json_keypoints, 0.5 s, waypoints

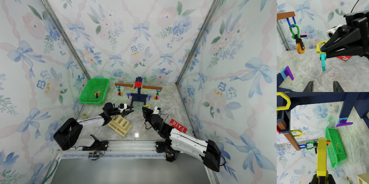R 238 -96 235, 86 49 -17, -18 -1 -98, 12. L 233 -5 232, 17 -99 -1, -97 -16 -18, 28. Camera -121 -56 898, 63 0 -78, 0 -100 0
{"right": {"points": [135.0, -154.2, 254.9, 240.8, -95.5, 250.5, 234.9, -96.0, 219.1]}, "left": {"points": [213.4, 113.2, 232.5, 210.1, -9.0, 227.5, 256.6, -1.2, 236.0]}}

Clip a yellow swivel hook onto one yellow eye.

{"right": {"points": [135.8, -155.5, 255.2, 239.8, -95.5, 245.1, 235.9, -95.9, 224.4]}, "left": {"points": [213.7, 79.5, 234.7, 214.1, -42.8, 231.1, 260.9, -33.4, 235.1]}}
